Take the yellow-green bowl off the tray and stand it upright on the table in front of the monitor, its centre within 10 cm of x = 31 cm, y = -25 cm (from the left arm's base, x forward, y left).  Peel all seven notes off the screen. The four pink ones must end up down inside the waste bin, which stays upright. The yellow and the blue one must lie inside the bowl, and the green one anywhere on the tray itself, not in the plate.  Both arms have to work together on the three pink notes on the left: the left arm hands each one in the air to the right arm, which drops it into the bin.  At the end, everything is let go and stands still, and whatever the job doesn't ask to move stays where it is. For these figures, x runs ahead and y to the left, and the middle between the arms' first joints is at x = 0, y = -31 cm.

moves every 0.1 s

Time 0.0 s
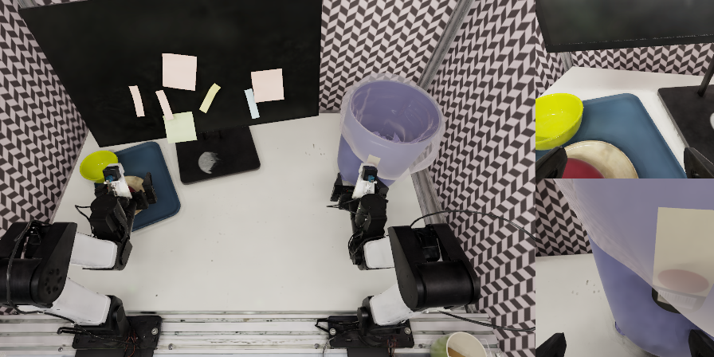C557 R564686371509518598600500491092 L408685372490518598599498511092

R491493492500499500500 L495500500496505505460
R482487483499498500500 L490499501492510510460
R474479481499497500500 L487496501490514515467
R472478483497497500500 L491493503489519517487
R474485490493498499500 L496498503487522518493
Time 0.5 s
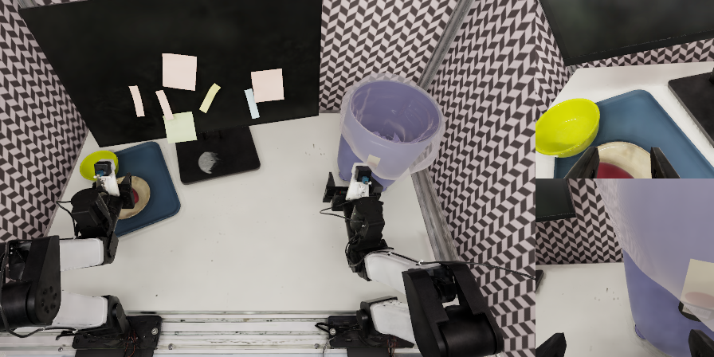C557 R554676366502514599600500498092 L401684373494525597599511503041

R475486496491498499500 L498503501484523518500
R475481502492498499500 L498504499484523517500
R475480504493498499500 L498502498484524517500
R475479505493498499500 L497501497485523517500
R474478505493497499500 L497501496485524517500
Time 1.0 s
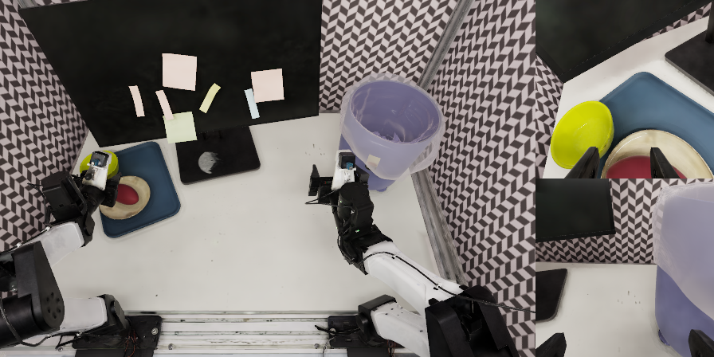C557 R542666367495520598600499506092 L395683374507542590593531478041

R474474505494497499500 L497501495485523517500
R473472505495497499500 L496501494484523517500
R473472505495497499500 L496504493484523517500
R473474506495497499500 L495507492483523516500
R473477507495496499500 L494507491483522515500
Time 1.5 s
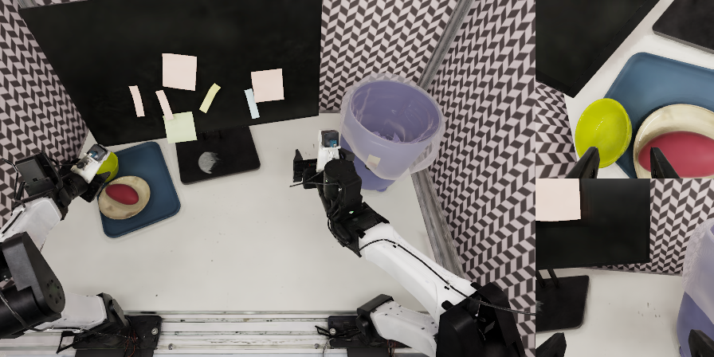C557 R530653370487523597599499513092 L389681375515559580576545453041

R473477506495496499500 L494505491483522515500
R472475506495496499500 L494503490483521515500
R471473506495496500500 L493503490484521515500
R471473506495496500500 L492504489483520515500
R471475506495496499500 L489505488483519516500
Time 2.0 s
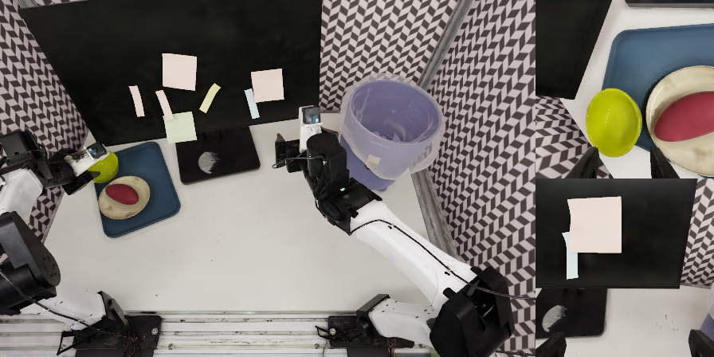C557 R518642373480526594598499521092 L384680375517574565552549430041

R471476507495496499500 L488504488483519516500
R471476508495495498500 L487503488483519516500
R473481510495496498500 L487504488482519516500
R475485511495497498500 L487505487482518516500
R480495511495498498500 L488507487482518516500
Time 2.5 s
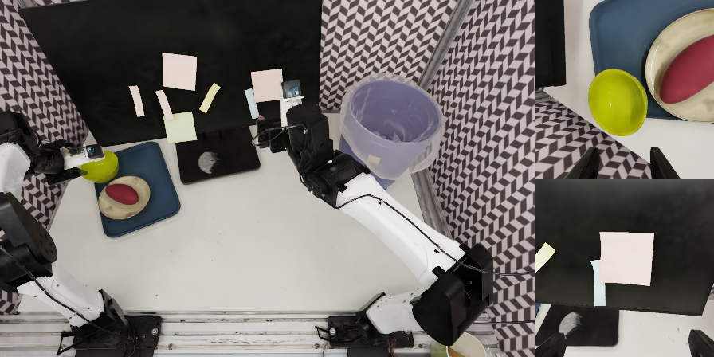C557 R508632378476530592597498526092 L377679375511587549525545414041

R484500512495499499500 L489509488482518516500
R489507516495500499500 L491515491482517516500
R491508520496501499500 L495520494483516514500
R493506518497501500500 L499519494486513510500
R495504515 L500518495490509506500
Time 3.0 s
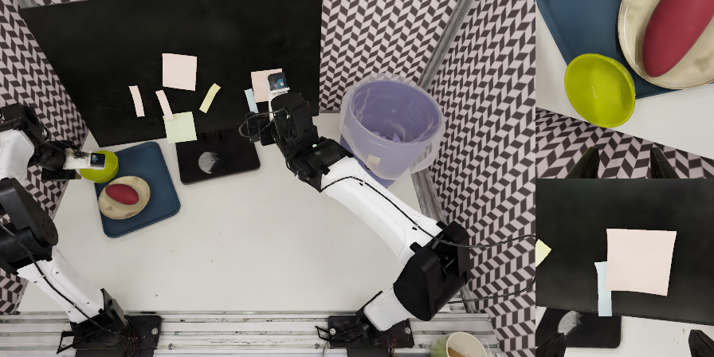C557 R504636385476536590596497527092 L372685375502595532502532405041

R498500513499502501500 L501514497494505503500
R498497512 L502513499497503501500
R498496512 L504514501497502500500
R499497509 L505513499497502499500
R500496506 L506514498496501499500
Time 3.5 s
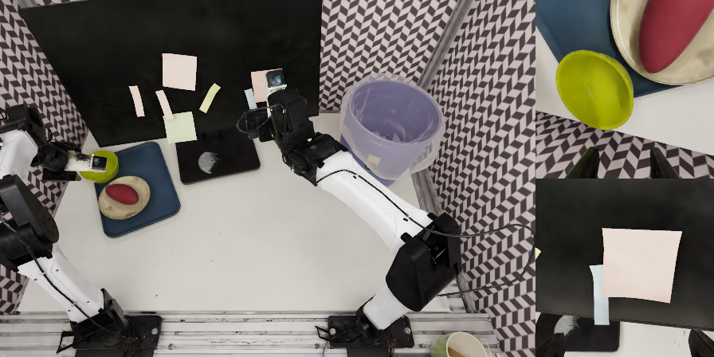C557 R503637388478537590597496526092 L371687376499595531499531405041

R499495504 L506515498497501498500
R499494503 L506517498497501498500
R499494503 L506518499496501498500
R499494503 L506515498496501498500
R500495503 L506511498497501498500
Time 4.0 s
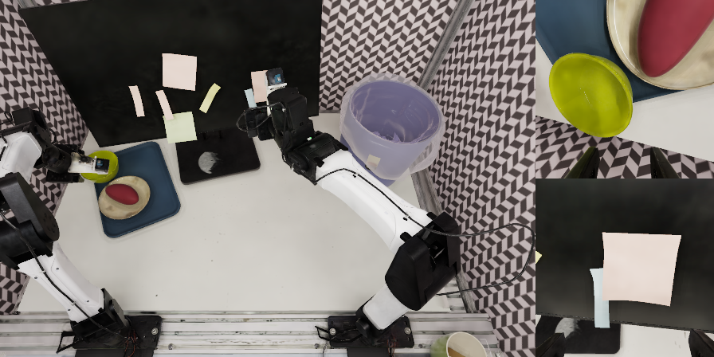C557 R503636388477536590597497525092 L371691377499595531498531405041

R500498502 L506508496497501498500
L506507496497501498500
L506507495497501498500
L506507495497501498500
L506506495497501498500
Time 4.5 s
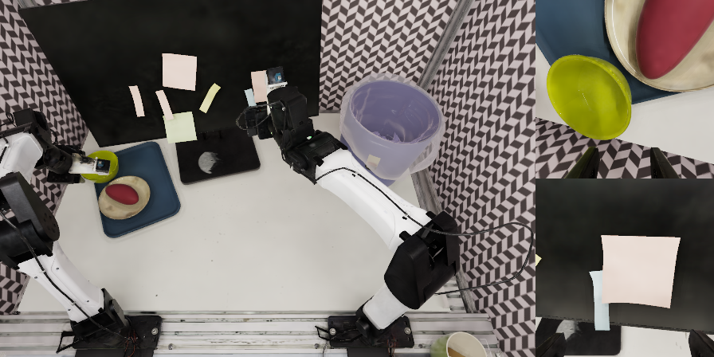C557 R503636389477536591597498525092 L372692376499595531498531405041

L505504497497501498500
L503503497
L502502498
hold
L500497501
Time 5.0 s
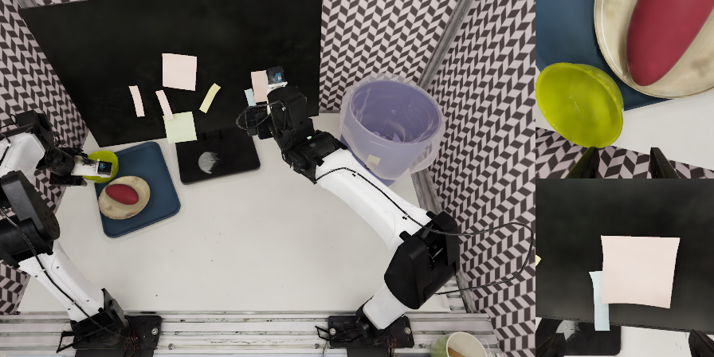C557 R503636389478536591597498525092 L373693375501596527498527404041

L500496502
L499496503
L499496503
L499497503
L500498501
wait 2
R501502508499501499500 L501511504
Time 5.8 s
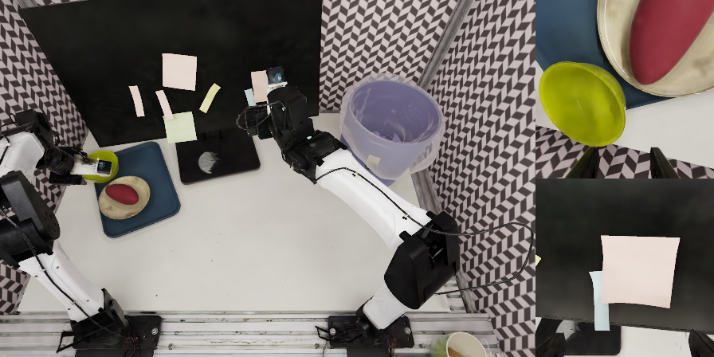C557 R503636389478536591597498525092 L373693375501596528498528404041

R501505516499502499500 L502524508
R501507521499503499500 L502531510
R501511521498503499500 L503536509
R499510517 L503530507
R498507515 L501524506
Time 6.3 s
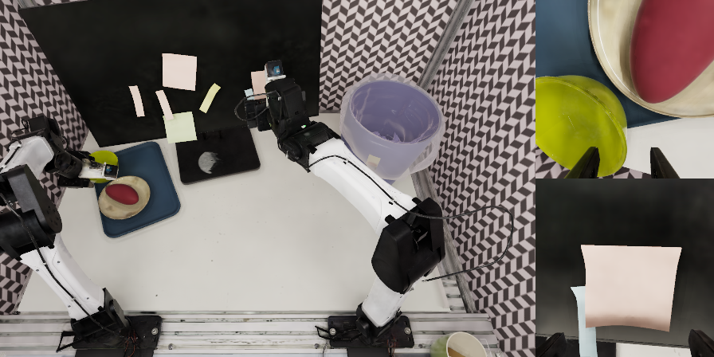C557 R503639397481538591598497521092 L373701379501596528496528404041

R498505514499501500500 L501519505
R497505514 L501517504
R497505513 L501516502
R497507510499501499500 L502515500
R497507509 L502513499
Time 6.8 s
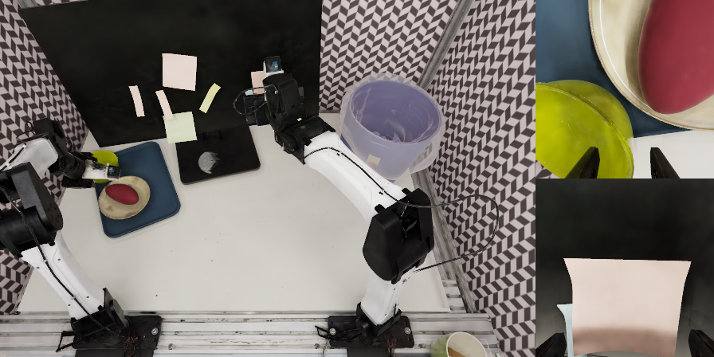C557 R503640402482538591598497520092 L373705381501596529496529404041

R497506508 L502511498
R499505505 L502510497
R499503503 L502510497
R500502502 L502509496
L502508497
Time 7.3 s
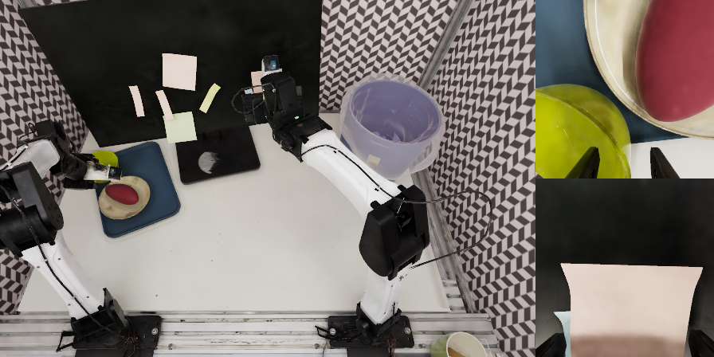C557 R502641403483538591598497520092 L374706380501596529497529404041

R500503501 L501505498
R500503501 L499502500
R500503501500500500475 L499501499500499501460
R500502501500500500475 L499500499500500501460
R500501500500500500486 L499500499500500501482
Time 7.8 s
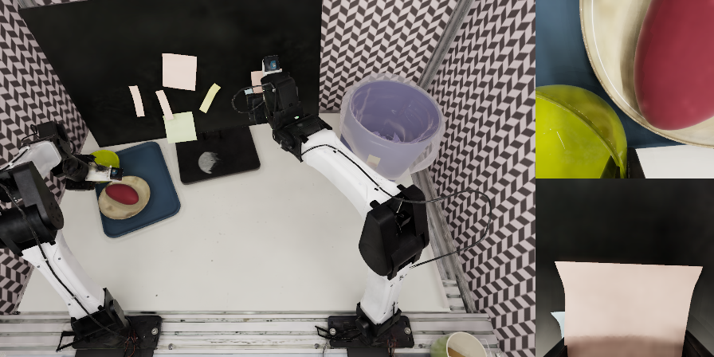C557 R502641403483539591598497520074 L374707380501596529498529404004

R499501500500500500494
R499501500500500500494
R499501500500500500494
R499501500500500500504
hold
R500498497 L499488497500499500497
R500495495501500501500 L499477496500498500497
R502491491502499501500 L500465489501494499497
R503487488 L501452484502491498497
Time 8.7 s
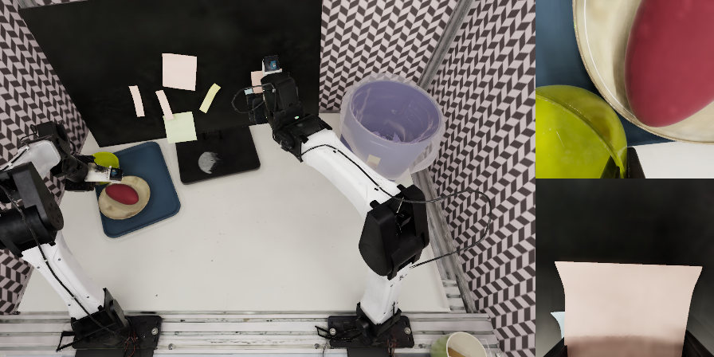C557 R502641403483539591598497520074 L375706378502597526500526403004

R504484485503499502500 L500446484505489498497
R512479481501501502500 L504450478507487496497
R520474477499503502500 L507460470506484495497
R523472477498504502500 L509471465505483493497
R534477480495506501500 L515477467505483493497
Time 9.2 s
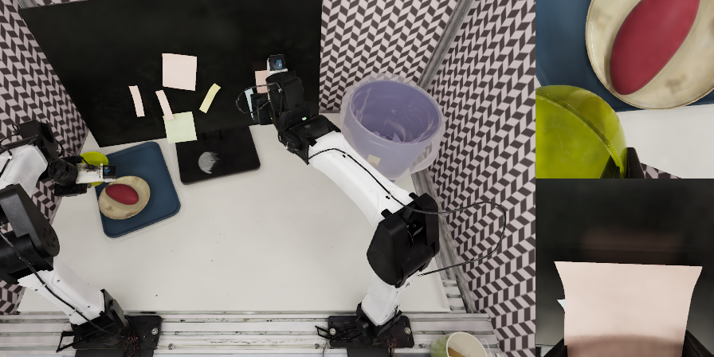C557 R505637399484540590598498519074 L378693366500596529516529405004

R544482484493507501500 L520480471507483494497
R552484487493508501500 L523482473507482494497
R553486487492508501500 L528482479507482495497
R549486486492506502500 L533483486507483497497
R545487487493505502500 L536485489507483498497
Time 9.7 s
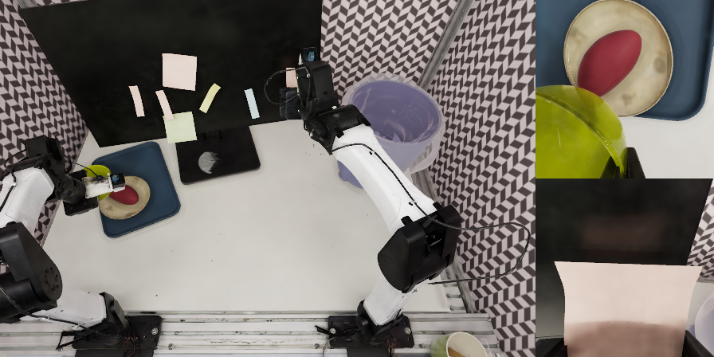C557 R525635398495548587600499507074 L389690354499595530535528411004

R546489487492505502500 L537487491506483499497
R545490486492505502500 L536488495505482500497
R544489486492505503500 L536488497504483501497
R543491486492505503500 L536490497503482501497
R543492485492504502500 L536492496503482501497
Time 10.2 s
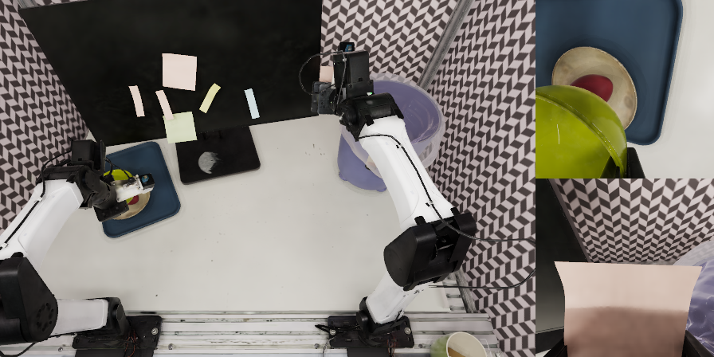C557 R544635398503557582600500497074 L407689350494595530545529416004

R542493486492504502500 L536492496503482501497
R541496486491504501500 L536493496502482501497
R541499488491504501500 L536493497502482501497
R540504490490503500500 L536494499502481501497
R540512491488503500500 L537493503502481501497
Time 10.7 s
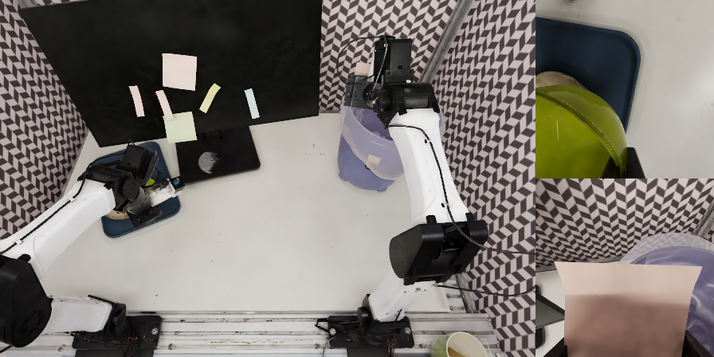C557 R563632396510563577599502485074 L425691346488596525555528421004

R539515491487503500500 L538491505503481501497
R538514490488503500500 L538491505504482501497
R533520490489503500500 L538493504503482501497
R528526490489503501500 L538494503503482501497
R524532491489503501500 L539495503503482501497
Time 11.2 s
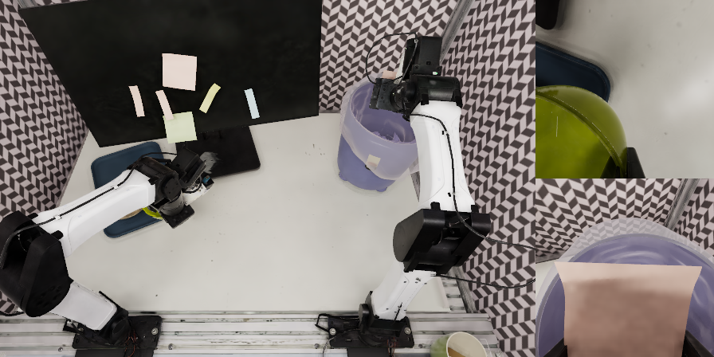C557 R580637395517570569597500476074 L443692345482596521565528429004

R514527493491501501500 L539496501503483501497
R505521493493499501500 L539498501502483501497
R498511494495498501500 L538499500502483501497
R497507494497497500500 L538503500502483501497
R497506494497498500500 L537505499502483501497
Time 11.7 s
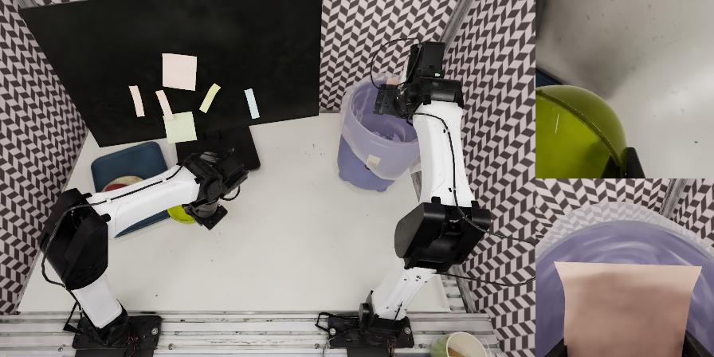C557 R583642395518574565597499475074 L461696344477596517574528439004

R497506494497498500500 L533506499501484501497
R498503495 L520502500502488501497
R498501495 L513504500501489500497
R499500496 L509506500501490500497
R499499497 L511509502501491500497
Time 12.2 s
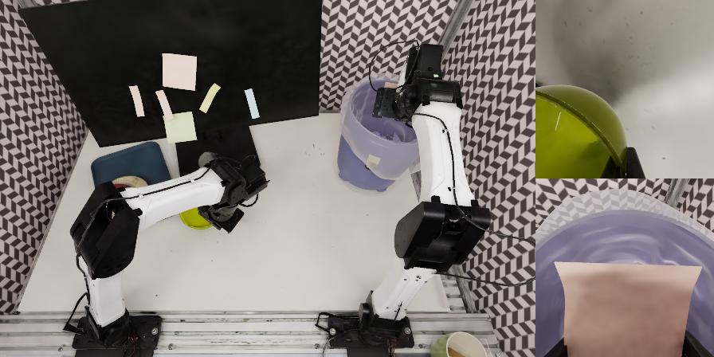C557 R582644394516576563597499477074 L468701343473595514581530449004

R499497498 L510510502501494500497
R500496498 L508508503501496499497
R500496499 L507505504502498498497
R500496499 L505505504
R500496499 L504506502
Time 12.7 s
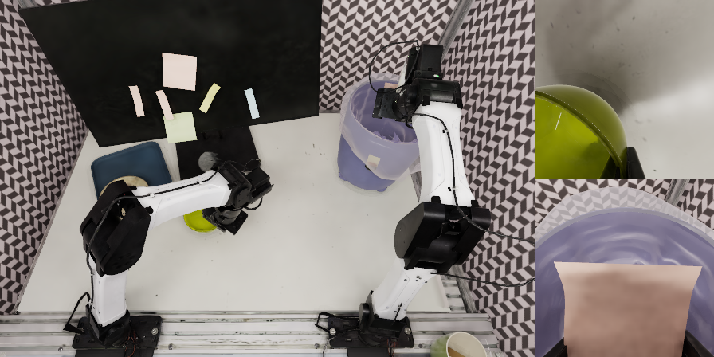C557 R582644393516576563597499477074 L470704343473595514582530452004

R500497499 L502508501
R500498500 L502509501
L501508501
L501505501
L501503501
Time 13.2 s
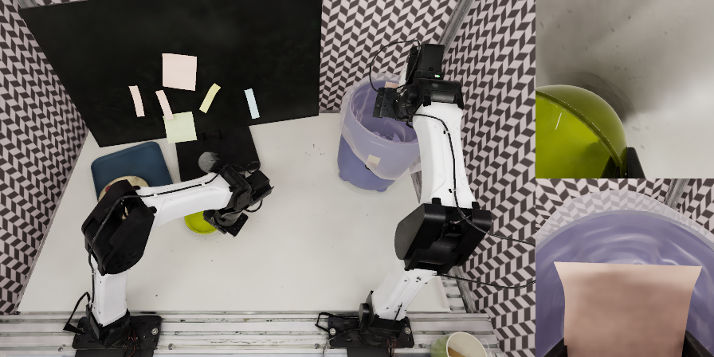C557 R582643393516575564597499477074 L470707343473595514583530452004

L502501501
hold
hold
hold
hold
hold
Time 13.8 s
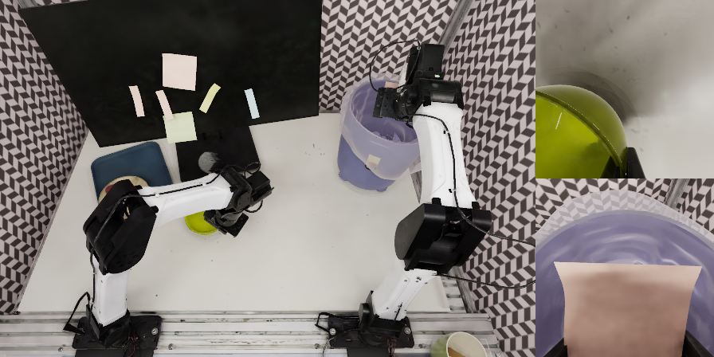C557 R582643393516575564597499477074 L470708343473595514583530452004

L501498501
L501498501
L501498501
R500500500500500501519 L501498501500500500533
R500500500500500500519 L501497501500500500533
R500500500500500500513 L500498500500500500523
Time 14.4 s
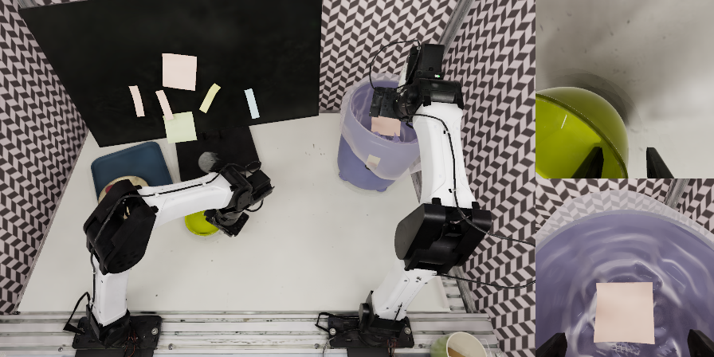C557 R582643393516575564597499477091 L470707344474595514583530453035

hold
L501489498501499499500
L503477497503499498500
L501463499508498495500
L498452502513498492500
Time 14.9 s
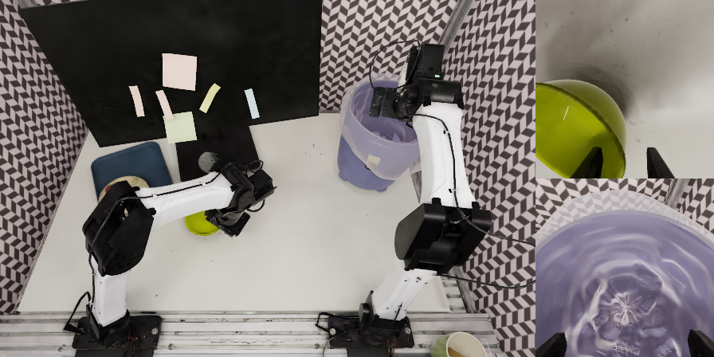C557 R582643393516575564597499477092 L471703343475595516584530454036

L494449505515498491500
L485450509519497491500
L477458511520496492500
L480472510516497494500
L480471517519496492500
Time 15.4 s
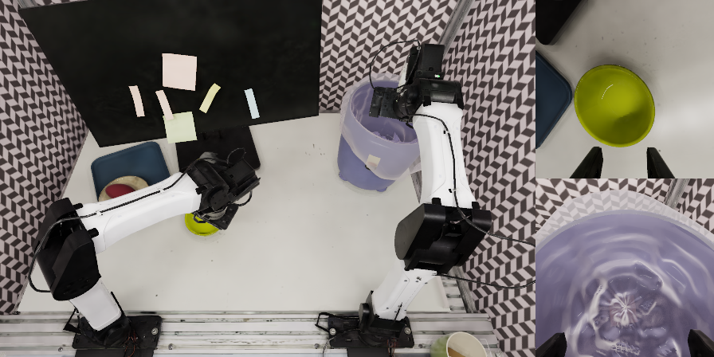C557 R582643393516575564597499477092 L467686343484593532588528461036

L478470522522496489500
L471467525525495488500
L470461527528496486500
L473459530530497486506
L474461530530497486506
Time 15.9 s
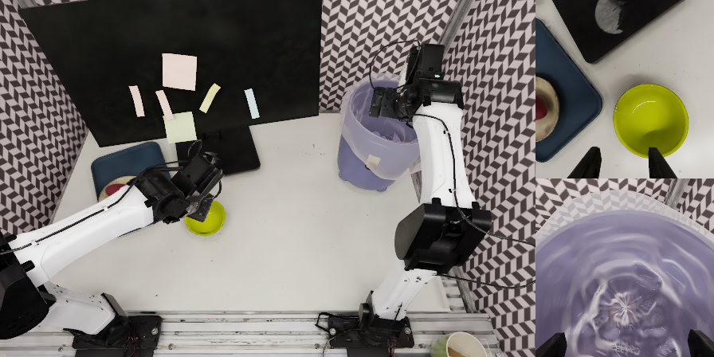C557 R582643393516575564597499477092 L455676349495584554594523473040

L474461530530497487500
L475459530530497486500
L475457530531497486500
L475455530531497486500
L476454529532498486500
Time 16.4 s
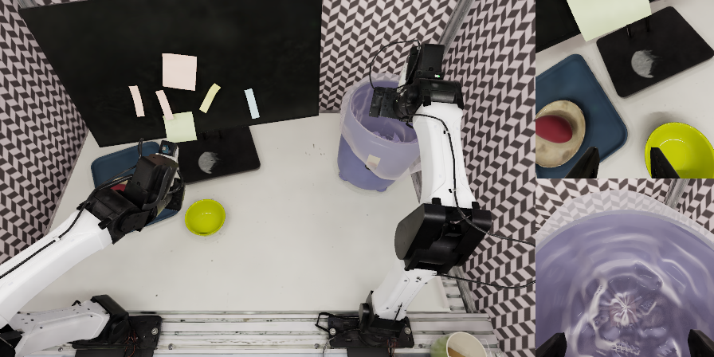C557 R582643393516575564597499477092 L442666356501565576598515486041

L478453528532499485500
L479451527532500485500
L479449526532501485500
L479447528533501485500
L481448526532501486500
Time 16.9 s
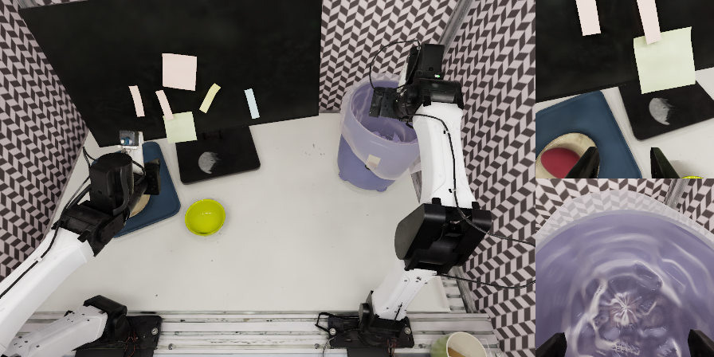C557 R582643393516575564597499477092 L429656365502541591600502496041

L488454521528502489500
L493457520524503491500
L494462519521503493500
L493467519518502494500
L494470517517501495500
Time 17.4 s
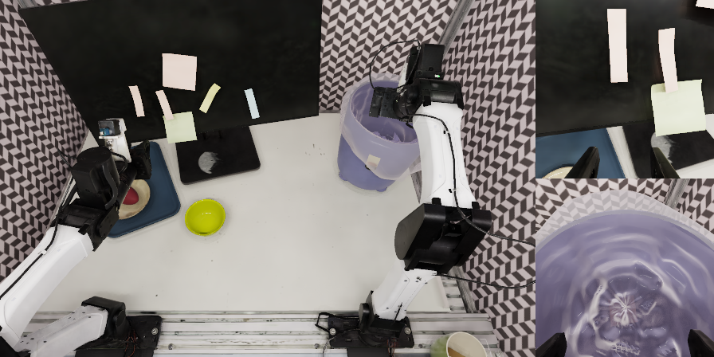C557 R582643393516575564597499477092 L425649373504526597600494498041

L496471513516501496500
L497472511514501496500
L497474510512501497500
L498476510511501498500
L498475511510501498500
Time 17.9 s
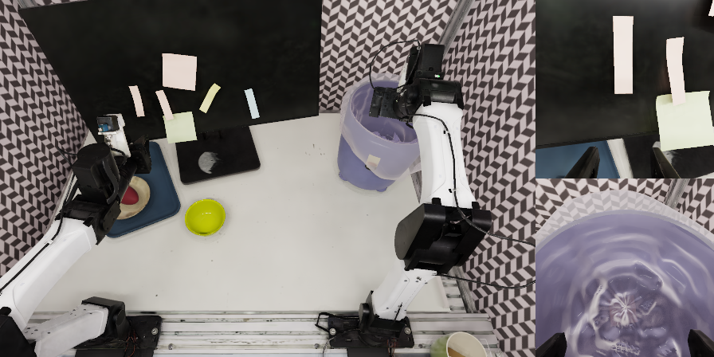C557 R582643393516575564597499477092 L424649377504523597600492498041

L498472511511501498500
L498469508512501498500
L499470505512501498500
L499471503511501498500
L499471503511501498500
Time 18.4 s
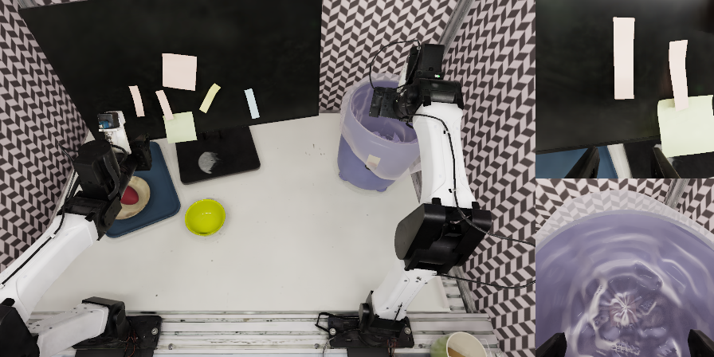C557 R582643393516575564597499477092 L424649378504523597600491498041

L499472503511501498500
L499473503511501499500
L499475502510500499500
L500480501508500499500
L500485500506500499500
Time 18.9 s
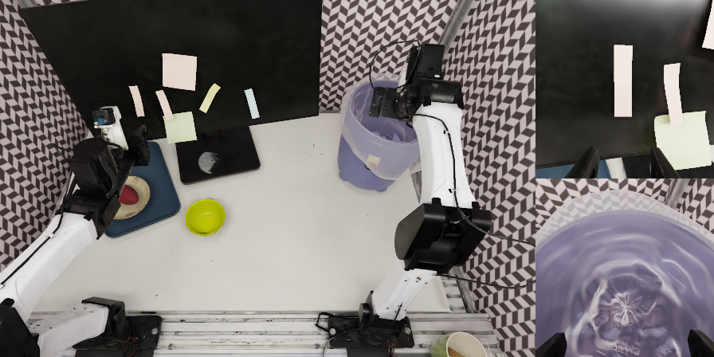C557 R582643393516575564597499477092 L423644379505515599599490497041

L499491499503500500500
L499495499
L499498498
hold
hold
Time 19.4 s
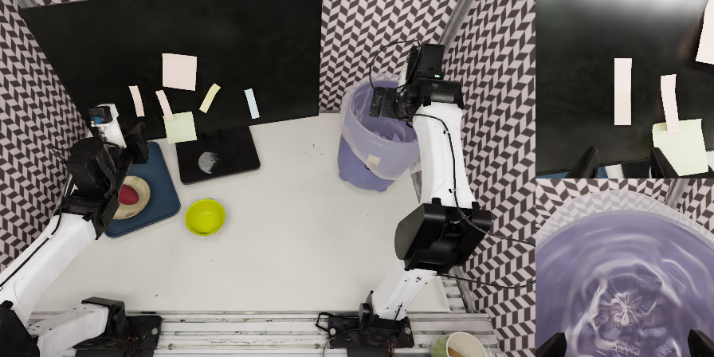C557 R582643393516575564597499477092 L423641379505512599599489496041

L500503500
L500504500
L500504500
L500504500
L500504500
L500504500
L500504500
L500503500
L500503500
L500502500
hold
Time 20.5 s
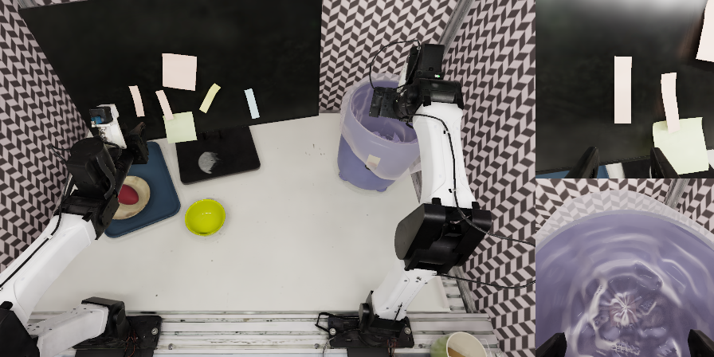C557 R582643393516575564597499477092 L423642379505513599599490496041

hold
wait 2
L500501509
L499501517498499500500
L499500523
L499497523
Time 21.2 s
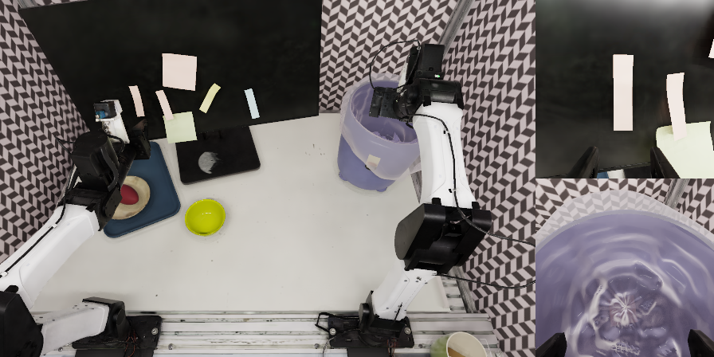C557 R582643393516575564597499477092 L423643384504516599599490497041

L499497519500499500500
L499498518500499500500
L499497517
L499498517500499500500
L499498515
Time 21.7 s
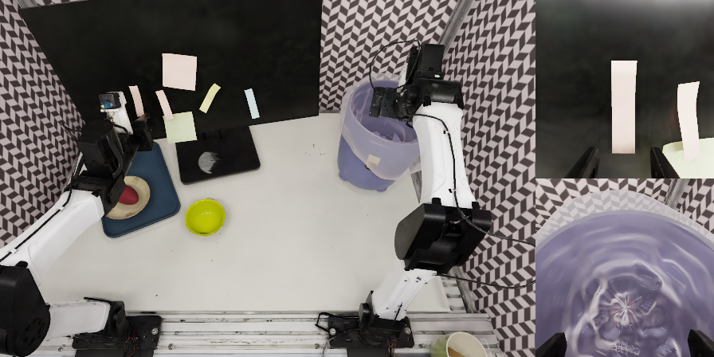C557 R582643393516575564597499477092 L423644390504519598600491498041

L499497514
L498498512
L498498512500499500500
L499497509
L499496506
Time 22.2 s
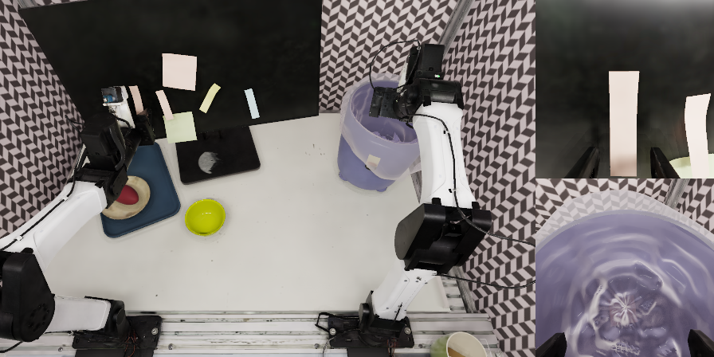C557 R582643393516575564597499477092 L423644394503519598600491499041

L499498503
L499500503
L499500503
L499499502
L499500502500500500469
L499499501501500500469
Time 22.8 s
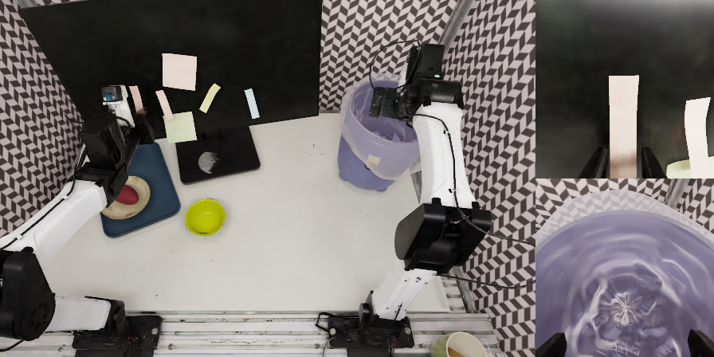C557 R582643393516575564597499477092 L423644394503519598600491499022

L499500501500500500483
L500500501500500500494
L500500501500500500494
L499500501500500500494
L500500501500500500504
hold
R490489497503495503460 L499498498501500499500
R479478495505490506460 L499496495
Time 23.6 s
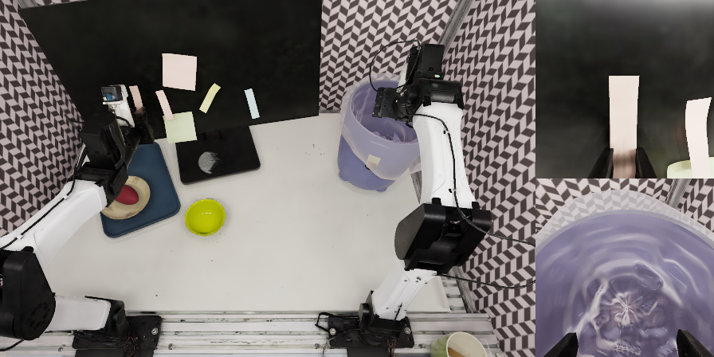C557 R581643393514575564598500478063 L423644394503519598600491499017

R477474494506488507472 L499496494
R467471490508486507493 L499492489503500499500
R459471487510484508500 L499489483504500499500
R461477486509485507500 L498487481504500499500
R455483488509483508500 L502485475504502499500
